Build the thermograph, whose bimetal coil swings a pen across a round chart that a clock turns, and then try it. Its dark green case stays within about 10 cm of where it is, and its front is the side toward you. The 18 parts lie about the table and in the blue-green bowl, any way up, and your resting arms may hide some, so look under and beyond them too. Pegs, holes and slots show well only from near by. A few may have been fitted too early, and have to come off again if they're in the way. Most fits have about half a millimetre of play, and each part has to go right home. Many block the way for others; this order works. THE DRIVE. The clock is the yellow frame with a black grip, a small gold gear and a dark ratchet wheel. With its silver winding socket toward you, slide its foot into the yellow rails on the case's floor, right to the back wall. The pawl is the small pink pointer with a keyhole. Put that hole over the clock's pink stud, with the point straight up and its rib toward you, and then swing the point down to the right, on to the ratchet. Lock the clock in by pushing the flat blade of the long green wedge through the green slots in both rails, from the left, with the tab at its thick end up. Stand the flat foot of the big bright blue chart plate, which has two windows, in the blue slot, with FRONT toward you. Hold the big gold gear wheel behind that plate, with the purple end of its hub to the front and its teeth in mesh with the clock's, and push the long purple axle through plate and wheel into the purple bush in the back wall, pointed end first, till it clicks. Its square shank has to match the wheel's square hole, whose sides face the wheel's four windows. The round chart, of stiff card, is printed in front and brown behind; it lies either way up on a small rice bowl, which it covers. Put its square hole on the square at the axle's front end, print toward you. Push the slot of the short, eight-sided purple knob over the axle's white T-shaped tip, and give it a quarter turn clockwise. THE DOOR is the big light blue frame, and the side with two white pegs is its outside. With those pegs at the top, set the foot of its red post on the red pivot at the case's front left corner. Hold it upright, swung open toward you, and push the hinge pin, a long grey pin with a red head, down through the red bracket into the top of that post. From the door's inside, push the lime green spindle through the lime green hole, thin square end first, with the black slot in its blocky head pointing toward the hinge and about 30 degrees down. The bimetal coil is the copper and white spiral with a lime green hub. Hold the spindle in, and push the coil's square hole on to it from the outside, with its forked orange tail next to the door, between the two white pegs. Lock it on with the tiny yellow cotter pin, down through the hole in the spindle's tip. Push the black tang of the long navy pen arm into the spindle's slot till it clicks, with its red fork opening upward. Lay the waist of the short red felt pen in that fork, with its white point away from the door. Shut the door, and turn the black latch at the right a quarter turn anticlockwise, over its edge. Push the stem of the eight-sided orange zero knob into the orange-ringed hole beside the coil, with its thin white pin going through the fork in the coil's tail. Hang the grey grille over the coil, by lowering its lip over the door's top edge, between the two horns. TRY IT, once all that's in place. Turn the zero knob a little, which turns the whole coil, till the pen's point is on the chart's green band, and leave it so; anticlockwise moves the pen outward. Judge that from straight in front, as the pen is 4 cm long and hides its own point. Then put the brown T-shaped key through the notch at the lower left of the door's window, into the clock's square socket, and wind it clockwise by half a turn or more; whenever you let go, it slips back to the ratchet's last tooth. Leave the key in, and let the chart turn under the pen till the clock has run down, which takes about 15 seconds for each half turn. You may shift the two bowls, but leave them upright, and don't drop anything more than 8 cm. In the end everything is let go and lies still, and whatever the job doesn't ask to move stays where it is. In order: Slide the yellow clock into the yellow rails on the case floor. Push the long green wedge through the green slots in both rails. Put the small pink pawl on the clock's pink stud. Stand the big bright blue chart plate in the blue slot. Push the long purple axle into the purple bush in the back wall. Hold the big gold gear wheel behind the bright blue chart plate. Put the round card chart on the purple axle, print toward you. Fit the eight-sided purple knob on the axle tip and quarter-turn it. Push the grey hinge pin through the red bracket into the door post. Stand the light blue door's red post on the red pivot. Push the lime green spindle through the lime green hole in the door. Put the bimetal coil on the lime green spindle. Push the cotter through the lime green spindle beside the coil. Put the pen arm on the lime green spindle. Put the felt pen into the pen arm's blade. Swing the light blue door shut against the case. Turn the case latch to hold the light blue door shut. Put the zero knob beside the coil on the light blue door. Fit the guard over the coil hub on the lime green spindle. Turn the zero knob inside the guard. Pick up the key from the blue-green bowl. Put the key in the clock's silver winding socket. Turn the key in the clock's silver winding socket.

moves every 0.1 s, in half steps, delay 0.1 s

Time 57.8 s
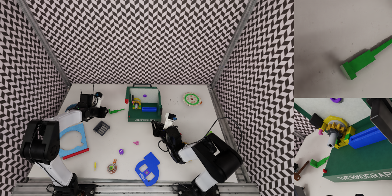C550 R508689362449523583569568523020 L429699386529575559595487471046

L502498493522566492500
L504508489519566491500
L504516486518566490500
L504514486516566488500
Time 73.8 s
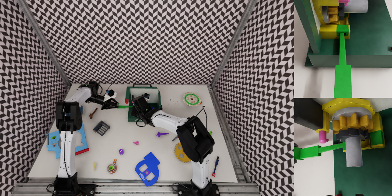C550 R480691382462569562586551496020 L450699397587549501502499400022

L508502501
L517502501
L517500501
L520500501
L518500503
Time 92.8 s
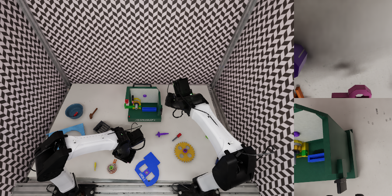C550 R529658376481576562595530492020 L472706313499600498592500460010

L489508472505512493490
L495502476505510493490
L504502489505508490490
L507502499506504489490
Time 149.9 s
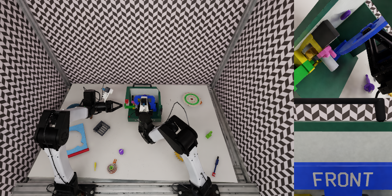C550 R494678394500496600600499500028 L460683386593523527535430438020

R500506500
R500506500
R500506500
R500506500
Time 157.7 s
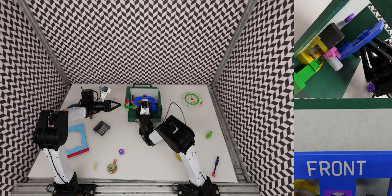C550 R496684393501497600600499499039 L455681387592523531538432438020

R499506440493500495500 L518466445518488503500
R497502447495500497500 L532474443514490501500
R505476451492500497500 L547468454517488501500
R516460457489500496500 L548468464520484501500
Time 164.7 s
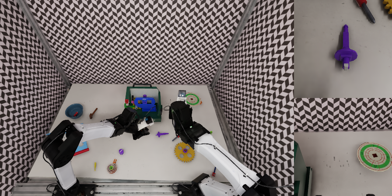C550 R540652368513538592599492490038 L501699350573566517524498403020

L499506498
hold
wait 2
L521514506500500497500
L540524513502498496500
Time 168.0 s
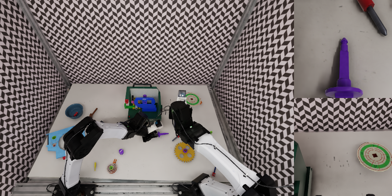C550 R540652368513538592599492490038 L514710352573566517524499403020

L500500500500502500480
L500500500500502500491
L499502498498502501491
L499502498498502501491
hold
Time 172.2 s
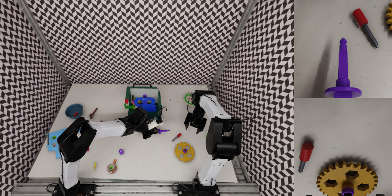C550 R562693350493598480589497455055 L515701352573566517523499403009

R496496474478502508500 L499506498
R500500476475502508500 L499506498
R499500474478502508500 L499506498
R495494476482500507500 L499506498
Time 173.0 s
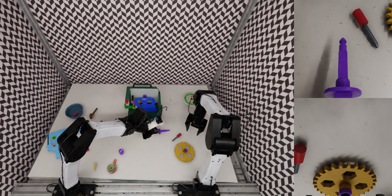C550 R564695349491596473588496454055 L515701352573566517523499403009

R493488480488498505500 L500504497
R494492481490498504500 L499506498
R495496485491498502500 L499504498
R499498493 L499504498
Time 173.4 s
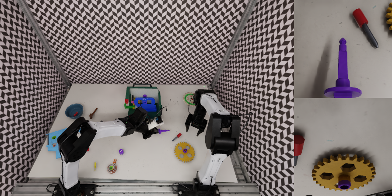C550 R563694347489594469589495454055 L515701352573566517523499403009

R499500498 L499504498
L499504498
L499504498
L499504498
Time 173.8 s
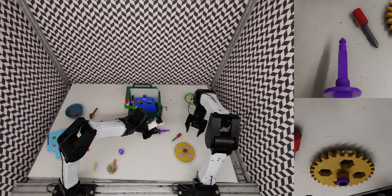C550 R563694346489594467589495454055 L515701352573566517523499403009

hold
hold
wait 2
R497530508510502502500
R493558517518502506500
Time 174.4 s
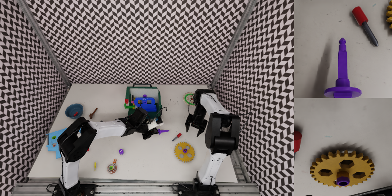C550 R563694346489594467589495454055 L514702352573566517523499403009

R492558515517502504500
R493554501512502505500
R493548492508502503500
R494548478503502503500
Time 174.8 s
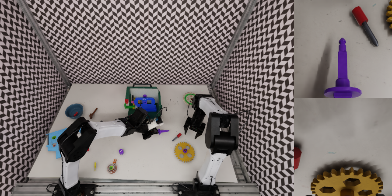C550 R562703346487594470589498454055 L514702352573566517523499403009

R495532485
R495526494507500502500
R495526497507500502500
R495528491
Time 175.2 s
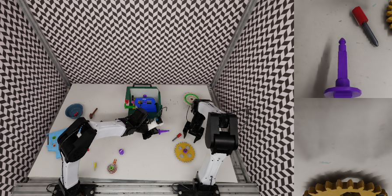C550 R561708343485594469588498453055 L514702352573566517523499403009

R496522493
R495518494
R496516495
R495518491501502502500
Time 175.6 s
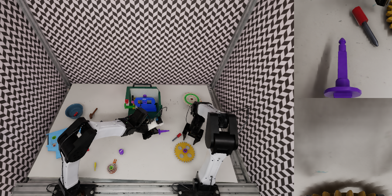C550 R561712342485594469588499453055 L514702352573566517523499403009

R494520490
R494520490
R496516490
R496512493
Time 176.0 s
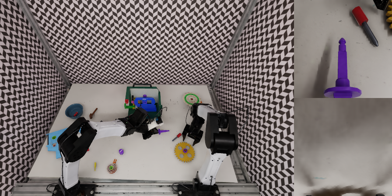C550 R561713341485594470588499453055 L514702352573566517523499403009

R496508493
R496508493
R496508493
R495508491
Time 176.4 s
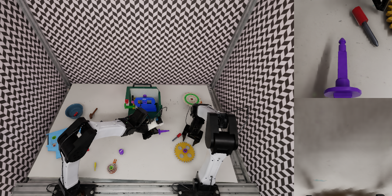C550 R561714341484594470588500453055 L514702352573566517523499403009

R496506493
R497502497
hold
hold
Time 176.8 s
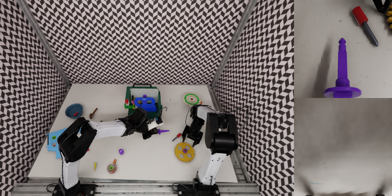C550 R560715340484594470588500453055 L514702352573566517523499403009

hold
hold
hold
R500498500500500500460
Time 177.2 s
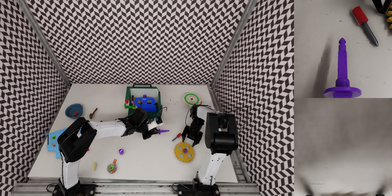C550 R560715340484594470588500453055 L514702352573566517523499403009

R500498500500500500460
R500498500500500500460
R500498500500500500460
R500498500500500500460
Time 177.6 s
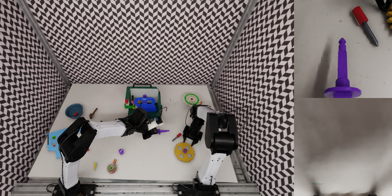C550 R560715340484594470588500453042 L514702352573566517523499403009

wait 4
R500474500502502499490 L492486507498486494491
R498448501500504497490 L482472513496470490491
R487426516513502494490 L468458509495458485491
R478414532526500491490 L461430510499450480491
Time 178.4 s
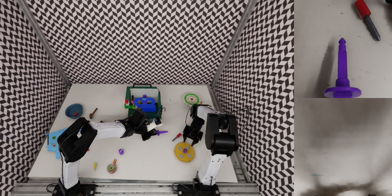C550 R560712340484594471588499452042 L512705351571568518530495405009

R466416540536498487490 L461406513505448475491
R462422541541498486490 L465398512506448471491
R476446534529500488490 L479418513507462475491
R477448541534500487490 L481426511503462473491
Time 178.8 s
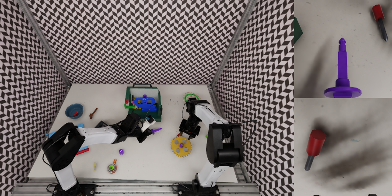C550 R553699344488598487589505455042 L504698350570563533550490414009

R475444551539500487490 L478428511504462470491
R478450548536498487490 L481436509505468475491
R475440556543498489490 L485426510505468469491
R474436562546500486490 L489424515504468462491
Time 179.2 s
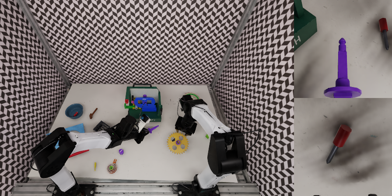C550 R547693347493600499591507459042 L501694349569558543561484423009

R478446557541500489490 L491434513505472466491
R471436562546498489490 L492436515504472462491
R471430567550500488490 L496436517504472459491
R476436561543500489490 L497440515505476464491
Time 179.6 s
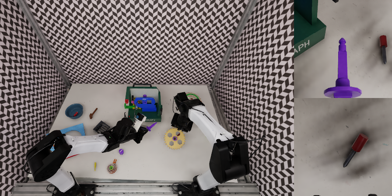C550 R542686351497599514593508463042 L499690349570551550568474431009

R471426565547500491490 L497440518504474459491
R470420569552500490490 L497436521505472456491
R473430560547500491490 L496442517504476462491
R468422564552500492490 L494446518503476461491
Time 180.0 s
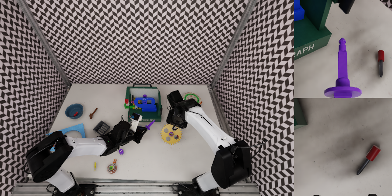C550 R536679355501596530595509469042 L498689350571542557571463440009

R467414568554500493490 L494448518502474456491
R470420566550500494490 L494454518503476463491
R464410568553500494490 L494460518501476462491
R464404568556502494490 L492464518500474460491
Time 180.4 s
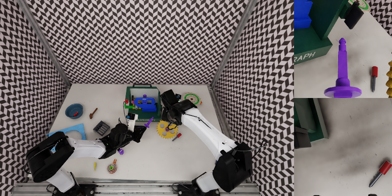C550 R530673359503589545596510475042 L497685351570532563570451448009

R467412563551502495490 L492470515500476466491
R464406565556502497490 L492470515500476463491
R463402567557502496490 L490466516500474460491
R464406563553500497490 L489470515500476463491
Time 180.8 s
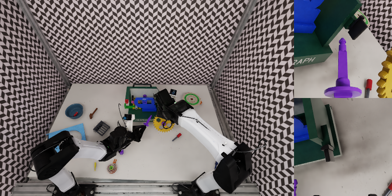C550 R524666364504581559597510480042 L496685352568525569567440456009

R458396565557500498490 L489470515498474464491
R458394568558500497490 L487466516499472462491
R461404562553500497490 L489470515498476464491
R454400563557500498490 L485476513497474463491
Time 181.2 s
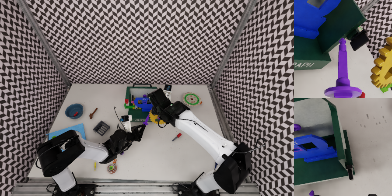C550 R517657368503568573598511486042 L495684353564518575561429465009

R450400567558500497490 L483476514497472460491
R456412559551500498490 L486476512500476466491
R453412559554500498490 L484476512497474463491
R450408559560500499490 L481476514496470459491
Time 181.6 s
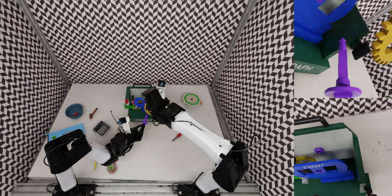C550 R510649373501554584599510493042 L494684354558512581554420473009

R442410558564500498490 L481478514495468454491
R441424554565498496490 L481482514493466453491
R445446553556498494490 L479478516493464453491
R448456550551498495490 L480472517494464450491
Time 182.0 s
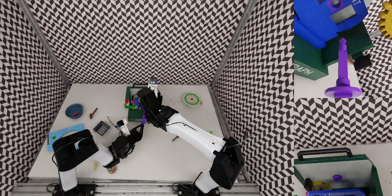C550 R501642379497534594600507501042 L492685355549507587543411484009

R459460557541500499490 L482470519495464449491
R472466556533502501490 L483472517496466453491
R486468551525504505490 L485478513497472460491
R497462548521506506490 L486478512497476466491
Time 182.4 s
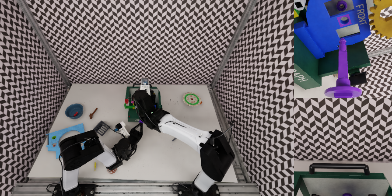C550 R494644385494522597600501506042 L491684356536503593527404492009

R504454547519508510490 L489480512498478470491
R508450546520508511490 L492482509499480474491
R505452543518506511490 L494486508500484479491
R504458539516506510490 L495488507500486482491
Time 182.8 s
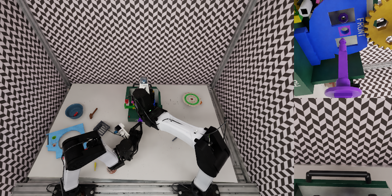C550 R494644389496520598600500504042 L490683357528500596515401496009

R503460537516506510490 L495488507498488483491
R505460533515506511490 L498484507499484477491
R504460529516504513490 L501484507496482471491
R505462527516504513490 L505486506498482473491
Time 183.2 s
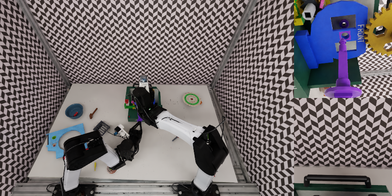C550 R494644391497520598600499504042 L489683358523499597507400498009

R504462526516504513490 L505488506497484479491
R504462526516504513490 L501494504498488486491
R504462526516504513490 L498496504498492491491
R504462523515504511490 L498498504499494496491
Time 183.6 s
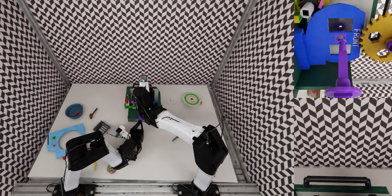C550 R494644392497520598600499503042 L490681358518498598497400498009

R503464516513504509490
R501464507512502508490
R500468503509502508490 L503498503
R500476500508502506490
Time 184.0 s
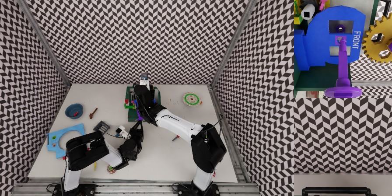C550 R494641394497515599600502502042 L489681358517498599496400498009

R500496497
R500510494
R500516494495500497490
R500516494495500497490
